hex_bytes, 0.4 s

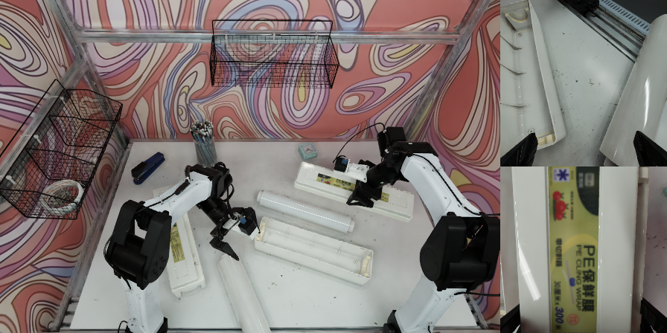R 309 723 506, -34 91 23, 35 -11 93, 88. L -12 762 354, 61 67 -42, -61 6 -79, 93. Camera 880, 0 77 64, 100 0 0

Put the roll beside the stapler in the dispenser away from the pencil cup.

7FD7F27F47FA7FE8053149969A089E6AB6A0983001
